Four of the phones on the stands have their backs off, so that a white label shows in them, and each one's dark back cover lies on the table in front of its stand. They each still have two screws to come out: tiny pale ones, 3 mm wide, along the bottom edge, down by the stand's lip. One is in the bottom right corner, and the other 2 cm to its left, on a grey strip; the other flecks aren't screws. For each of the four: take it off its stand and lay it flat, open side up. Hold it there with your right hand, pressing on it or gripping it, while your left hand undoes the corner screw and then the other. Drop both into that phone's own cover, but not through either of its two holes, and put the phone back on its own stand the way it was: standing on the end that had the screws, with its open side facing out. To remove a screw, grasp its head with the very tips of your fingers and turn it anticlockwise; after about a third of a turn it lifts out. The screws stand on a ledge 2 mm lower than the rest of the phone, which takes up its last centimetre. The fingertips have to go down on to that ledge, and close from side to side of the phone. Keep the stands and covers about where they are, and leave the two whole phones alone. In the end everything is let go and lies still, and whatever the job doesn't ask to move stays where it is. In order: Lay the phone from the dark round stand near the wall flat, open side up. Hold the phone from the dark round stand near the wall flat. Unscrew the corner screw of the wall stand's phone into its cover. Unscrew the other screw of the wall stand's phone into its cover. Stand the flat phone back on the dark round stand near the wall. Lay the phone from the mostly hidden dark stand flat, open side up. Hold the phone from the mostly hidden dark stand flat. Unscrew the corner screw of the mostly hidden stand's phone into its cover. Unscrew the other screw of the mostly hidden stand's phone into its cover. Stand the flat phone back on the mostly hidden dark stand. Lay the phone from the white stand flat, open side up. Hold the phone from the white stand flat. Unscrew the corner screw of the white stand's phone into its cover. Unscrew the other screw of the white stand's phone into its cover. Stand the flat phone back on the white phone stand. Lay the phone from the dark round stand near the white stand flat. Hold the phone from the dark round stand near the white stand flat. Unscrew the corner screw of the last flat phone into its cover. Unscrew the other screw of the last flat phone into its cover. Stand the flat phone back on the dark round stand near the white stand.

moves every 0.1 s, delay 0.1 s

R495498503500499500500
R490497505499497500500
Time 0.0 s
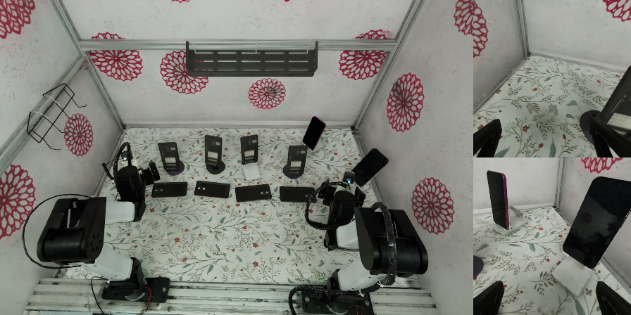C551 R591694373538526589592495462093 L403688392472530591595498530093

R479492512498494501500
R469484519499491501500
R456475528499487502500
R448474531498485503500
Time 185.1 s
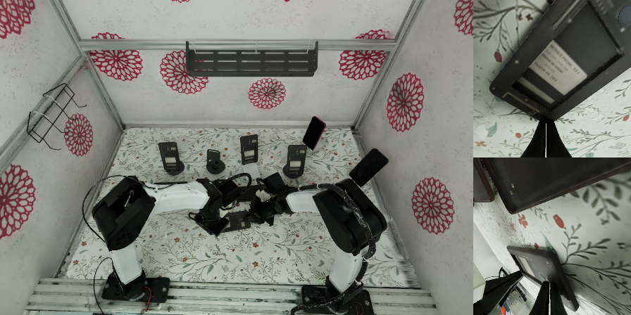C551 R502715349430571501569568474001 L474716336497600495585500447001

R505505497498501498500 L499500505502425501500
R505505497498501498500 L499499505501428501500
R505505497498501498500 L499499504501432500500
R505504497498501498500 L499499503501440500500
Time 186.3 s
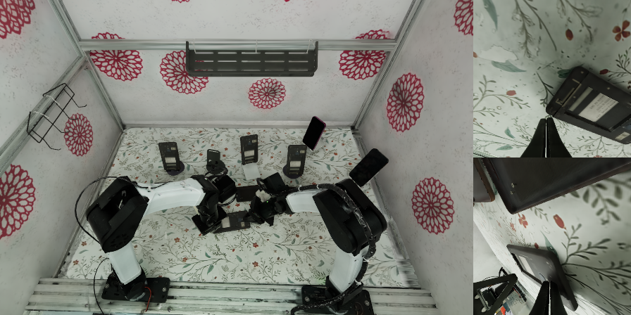C551 R502715349430571501569568474001 L474712337500600493581504558001

R505505497498501498500 L505484539514540497500
R505504497498501498500 L505489549517550498500
R505505497498501498500 L508491557519556499500
R505504497498501498500 L509494563521558500500
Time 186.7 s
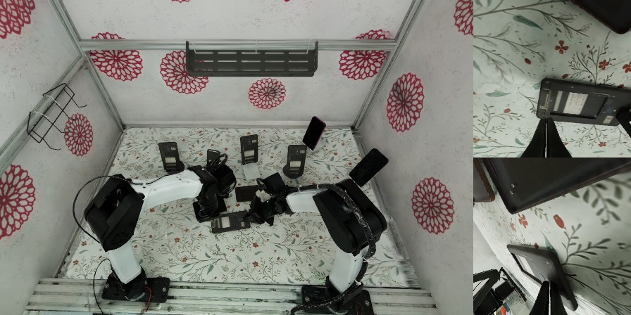C551 R502715349430571501569568474001 L475708347502600501597497526001

R505505497498501498500 L510494566522559500500
R505504497498501498500 L510494562522553500500
R505504497498501498500 L510493559521547499500
R505505497498501498500 L511495551518538498500
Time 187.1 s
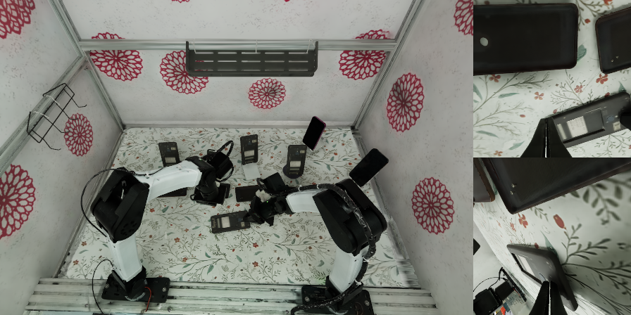C551 R502715349430571501569568474001 L475708362506599512597497475001

R505505497498501498500 L511497545516530497500
R505504497498501498500 L511502537513521496500
R505505497498501497500 L511506530511515495500
R505504497498501498500 L510508522509510495500
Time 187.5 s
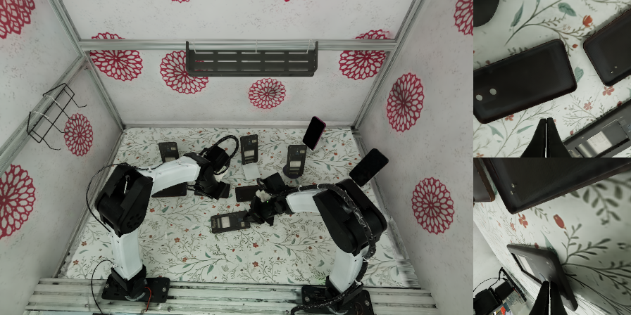C551 R502715349430571501569568474001 L475709370509598517588500452001

R505504497498501498500 L509509516507506495500
R505504497498501498500 L508509512506503496500
R505505497498501497500 L506510510505502496500
R505504497498501497500 L506508510505502496500
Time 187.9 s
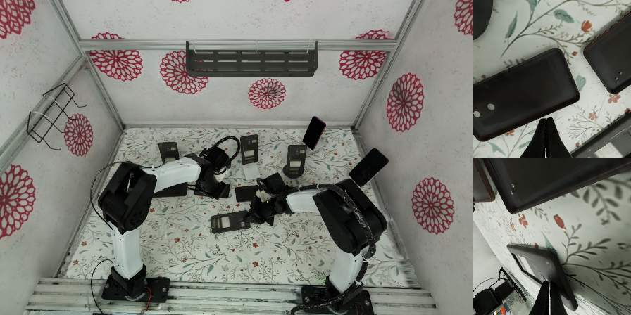C551 R502715349430571501569568474001 L475712373511598518584501446001

R505505497497501498500 L506506510505502496500
R505505497497501498500 L506503510505502496500
R505505497498501497500 L506502510505501496500
R505504497498501497500 L505501510505501497500
